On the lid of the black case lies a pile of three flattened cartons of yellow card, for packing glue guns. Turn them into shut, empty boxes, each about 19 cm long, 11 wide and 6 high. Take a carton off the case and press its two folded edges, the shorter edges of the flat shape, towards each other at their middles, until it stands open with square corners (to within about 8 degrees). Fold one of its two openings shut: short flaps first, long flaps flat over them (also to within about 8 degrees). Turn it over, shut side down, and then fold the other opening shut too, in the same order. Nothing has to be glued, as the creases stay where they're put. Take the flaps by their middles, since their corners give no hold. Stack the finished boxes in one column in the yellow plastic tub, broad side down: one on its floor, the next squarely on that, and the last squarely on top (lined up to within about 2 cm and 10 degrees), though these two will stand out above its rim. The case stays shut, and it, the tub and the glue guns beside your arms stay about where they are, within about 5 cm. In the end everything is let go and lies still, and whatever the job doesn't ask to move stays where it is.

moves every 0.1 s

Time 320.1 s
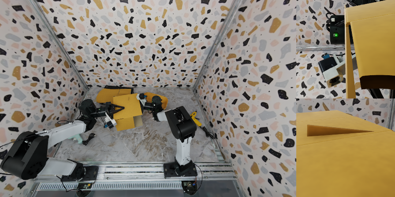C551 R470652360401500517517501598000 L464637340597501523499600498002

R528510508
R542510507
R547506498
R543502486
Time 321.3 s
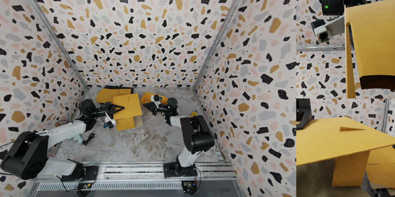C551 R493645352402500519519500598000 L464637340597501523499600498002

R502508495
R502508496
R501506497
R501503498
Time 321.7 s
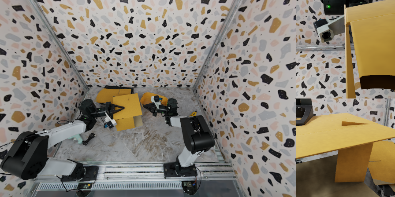C551 R493647351402501519519502598000 L464637340597501523499600498002

hold
hold
hold
hold
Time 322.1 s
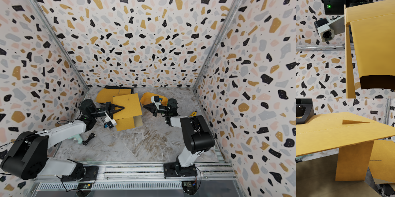C551 R493647351402501519519502598000 L464637340597501523499600498002

R501502492
R503505484
R507510467
R510511456
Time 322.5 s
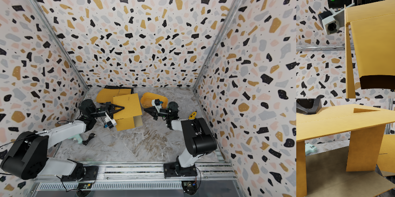C551 R495651344402503519519506598000 L464637340597501523499600498002

R511511449504500501500
R510509448506500501500
R503506456506499501500
R496503463506499501500
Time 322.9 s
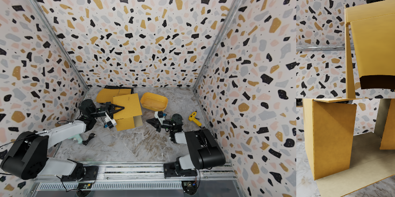C551 R499656326402503519519506598000 L464637340597501523499600498002

R480499473506500501500
R467499479505500501500
R454497486504502501500
R449497494503505501500
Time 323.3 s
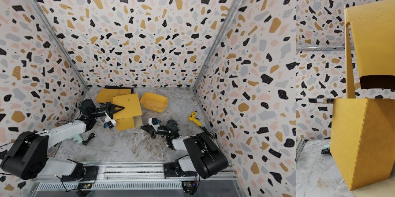C551 R487657315401502512512503599000 L464637340597501523499600498002

R454497502503507501500
R462496510503509501500
R474494523503510502500
R482493528503508502500
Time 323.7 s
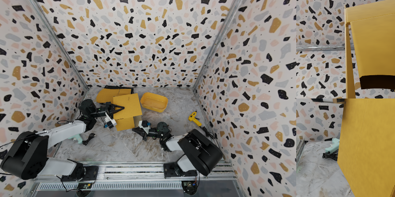C551 R476658314401504515515503599000 L464637340597501523499600498002

R488494530502506502500
R491493527503504502500
R496494517503503502500
R501494510502502502500
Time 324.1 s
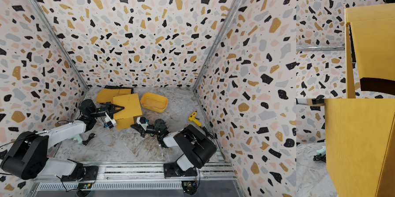C551 R473658319402504517517503598000 L464637340597501523499600498002

R513494503502502502500
R524494499502501502500
R540494501502501502500
R548493503503499502500
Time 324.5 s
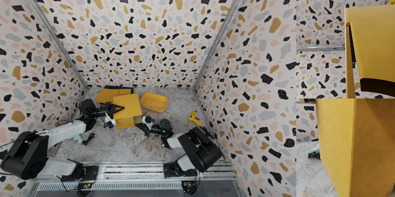C551 R481658321402504521521503598000 L464637340597501523499600498002

R548493507502497502500
R543494507502495501500
R527491510502493501500
R516489515502492501500
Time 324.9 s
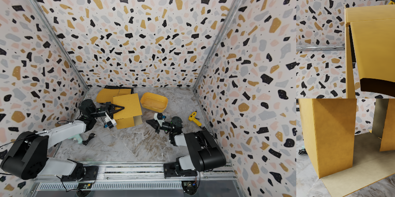C551 R498656328403502525525501597000 L464637340597501523499600498002

R501484530501493501500
R493483542499494501500
R488482550498497501500
R486484554496498500500
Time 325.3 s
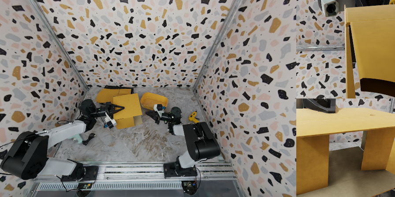C551 R497649341402499520520496598000 L464637340597501523499600498002

R488490545494499500500
R489495536494499500500
R492502520493500500500
R493506511494500500500
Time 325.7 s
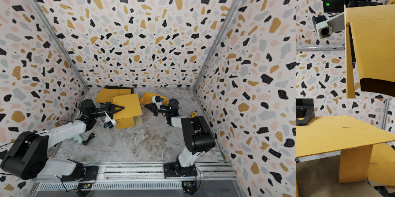C551 R495646351402500520520497598000 L464637340597501523499600498002

R495505505495500500500
R495504505496500500500
R496503505497500500500
R496502505
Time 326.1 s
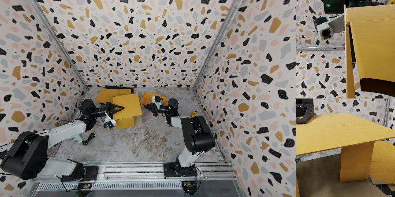C551 R494646351402501519519499598000 L464637340597501523499600498002

R496502505
R498502505
R499501503
hold
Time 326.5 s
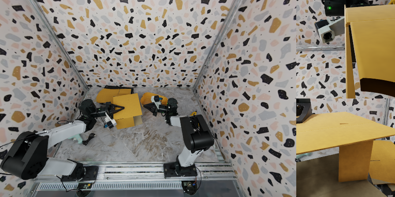C551 R493647352402501519519501598000 L464637340597501523499600498002

hold
hold
hold
R500490500
R499481499
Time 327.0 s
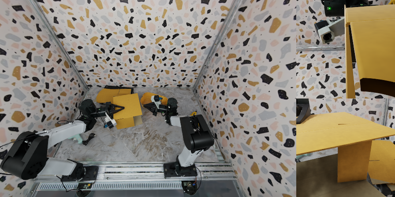C551 R493647352402501519519501598000 L464637340597501523499600498002

R498463499
R497447496
R492444494
R488453492
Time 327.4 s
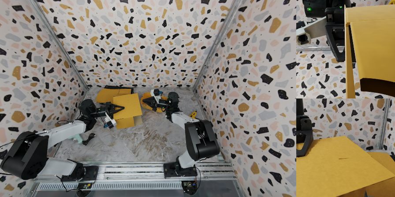C551 R491631352402500519519498598000 L464637340597501523499600498002

R480476491497500500500
R475492492495501499500
R477509493496501499500
R481516495
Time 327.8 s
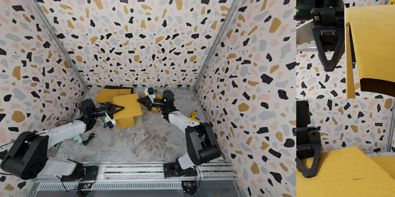C551 R483629349401501517517502599000 L464637340597501523499600498002

R487526498
R490538498
R485540497
R479533494503502501500
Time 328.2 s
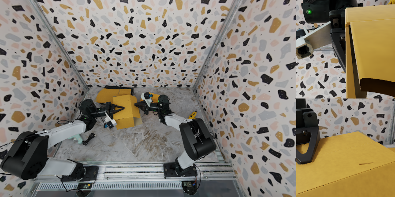C551 R479639349402503518518505598000 L464638340597502523499600497002

R480518493505502501500
R484511494505502501500
R501505499504502501500
R512505500503500501500
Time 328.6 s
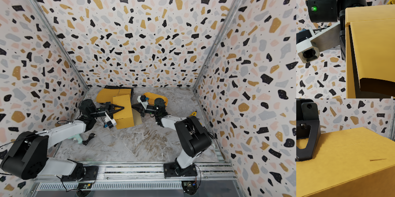C551 R473643348402502519519503598000 L464638340597502523499600497002

R530509502
R544512505
R547523505
R540531501502497500500
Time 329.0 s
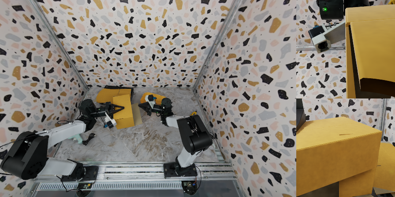C551 R486648353403502524524503597000 L464637340597501523499600498002

R527547494502495500500
R519555491503495500500
R508554490504495501500
R501547489506496501500
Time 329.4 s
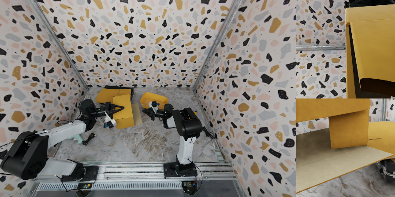C551 R491668353402504521522508597000 L464637340597501523499600498002

R492530488508497501500
R485518487509498501500
R477501487509498501500
R473492487507499501500
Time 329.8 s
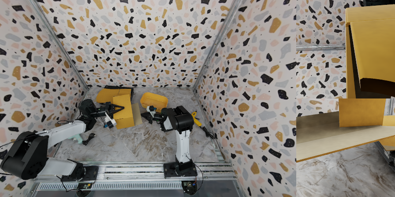C551 R487675351402503518519506598000 L464637340597501523499600498002

R480478491506501501500
R488467495505502501500
R492456497505503501500
R492454497503502500500
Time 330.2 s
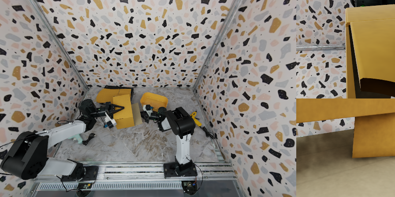C551 R480665349402500518518501598000 L464637340597501523499600498002

R485464494
R479473493
R482482495
R488487496
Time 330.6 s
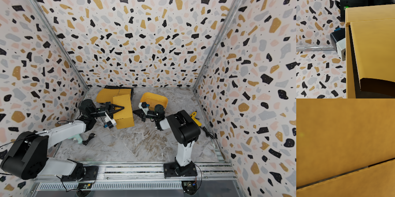C551 R474658347402502518518503598000 L464637340597501523499600499002

R496491499
R499491499503501500500
R499491498504500501500
R499491497504500501500
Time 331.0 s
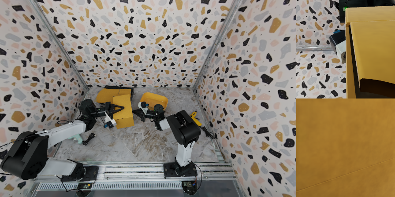C551 R473658347402503520520504598000 L464637340597501523499600498002

R499490496504499501500
R499490496504499501500
R499491496504499501500
R499491496504499501500
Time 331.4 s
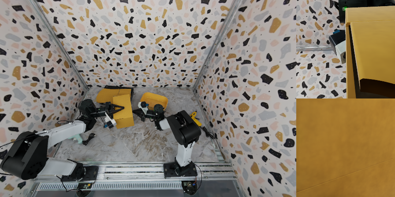C551 R473658347402503520520504598000 L464637340597501523499600499002

R499492496504499501500
R500494497503499501500 L500502501
R500496497 L500502501
R500498497 L500502501
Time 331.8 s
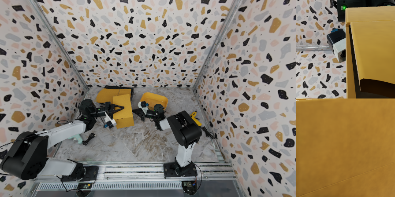C551 R473657347402502521521503598000 L464637340597501523499600499002

R500498497 L500502501
R500498497 L500502501
R500498497 L500502501
R499499498 L500502501
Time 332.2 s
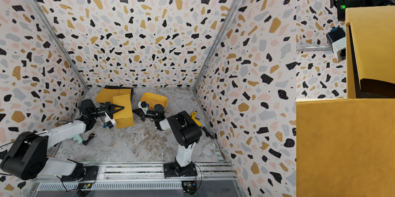C551 R473656347402502521521502598000 L464637340597501523499600499002

L500502501
L500502501
L500502501
R506500500 L500502501
R512500502 L500502501498500501499
R521500504 L502506501495497505499
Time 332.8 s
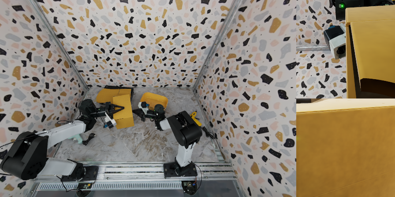C551 R474656346402501519519501598000 L464637340597501523499600498002

R529502508 L504508501492494509499
R535507510495503498500 L506510501487489516499
R536512509492505497500 L506508502485486521499
R533515503483509496500 L505510502483483525499
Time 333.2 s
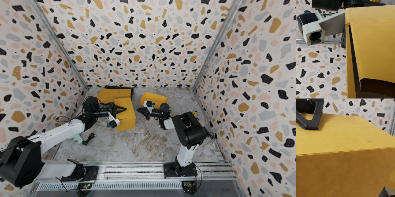C551 R483652347402499518518497598000 L468641340594520529485597481002

R531519498474513495500 L503519503480481528499
R527523492464517494500 L501529502476480531499
R525528489456522493500 L498532502474479532499
R523535488450526492500 L497533503473478533499
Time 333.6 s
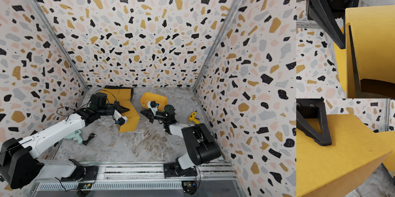C551 R489649341404506527528514595000 L472645341579551535465583457002

R522542487446528490500 L496536502472477534499
R519548485444528490500 L495536500472476534499
R520553482442529489500 L493533498472476533499
R522557479441530488500 L492531497472476533500
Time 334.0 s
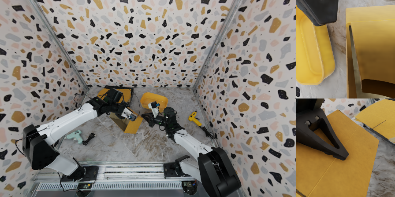C551 R491651334411523539546545577000 L475654342551581529454554429002

R524556477441530487500 L491529496472476533500
R525552477443530486500 L491528493473477532500
R526544478447530486500 L489527490473478532500
R525538479452528487500 L486526487476481528499
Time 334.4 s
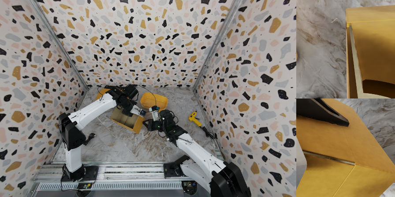C551 R493658326421546540561566545000 L478661345525596515458525413002

R525536478456526487500 L485525486479484525499
R525534477458525487500 L482531484484488519499
R525530475460525487500 L485535486489492513499
R523526478465522488500 L488544488494495508499
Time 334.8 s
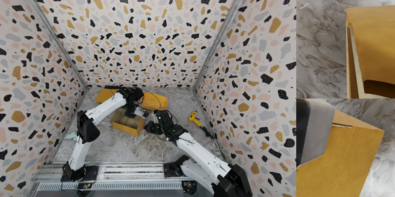C551 R496664319432566532571570506000 L475672342503600499468500405002

R522523481470519488500 L494551493497497504499
R520520488478515490500 L501543500
R517518492484511491500 L507528507505499496499
R515516496488509491500 L509514509506500494499
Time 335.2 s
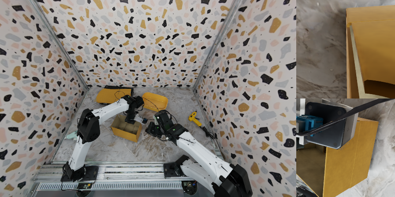C551 R498666315437573527573567488000 L473688339498600494470494405002

R514514498491507492500 L508508508505500495499
R513513500492506492500 L505501505504500496499
R512512500493506493500 L505500503503500496499
R511510500494505494500 L505500503502500496499
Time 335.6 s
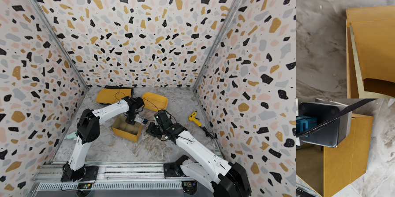C551 R500668315441576525575564483000 L474690339498600496469495405002

R509507499496503495500 L505500503502500496499
R506504499498502497500 L505500503502500496499
R503502500 L505500503502500496499
L505500503502500497499
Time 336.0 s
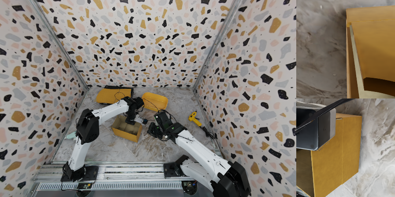C551 R501669314444579525577561480000 L473690339499600496469496405002

L505500503501500497499
L505500503
L505500503
L505500503
L505500503
L505500503
L505499504501500498532
L505498504501500498532
